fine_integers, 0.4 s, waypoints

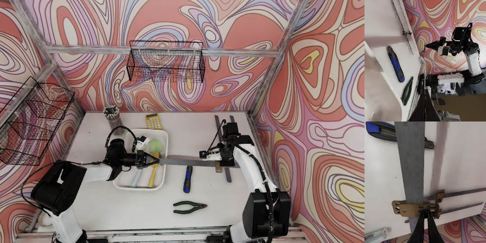R 326 -286 151, 24 8 -97, 97 1 24, 8. L 320 13 157, -1 -100 -10, -23 -9 97, 1. Camera -77 -74 910, 64 -4 -76, -3 -100 3
32568,-28572,15145,21068,21429,3518,793,31994,1294,15680,16565,-2047,1679,148

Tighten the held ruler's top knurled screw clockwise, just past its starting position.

32447,-28647,15220,30040,8709,4007,0,31992,1294,15682,16565,-2044,1676,0
